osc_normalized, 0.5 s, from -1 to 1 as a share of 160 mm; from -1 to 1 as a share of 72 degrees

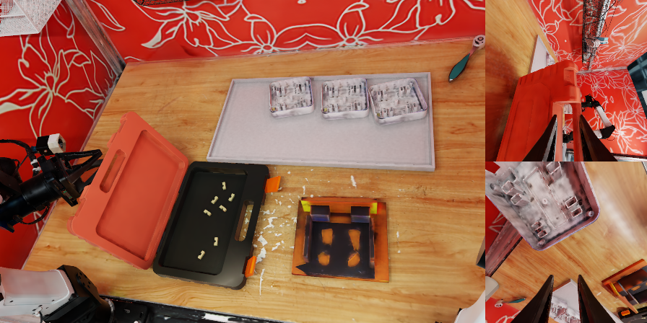R 273 -424 134, -2 -5 -100, -71 70 -2, 35. L 250 309 195, 70 -71 -13, -1 -19 98, 32. Camera -92 -191 705, 53 32 -79, 19 -95 -26

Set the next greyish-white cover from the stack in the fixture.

[-0.146, -0.206, -0.009, 0.016, -0.010, -0.126, 0.23, 0.000, 0.000, 0.000, 0.000, 0.000, 0.000, 0.31]
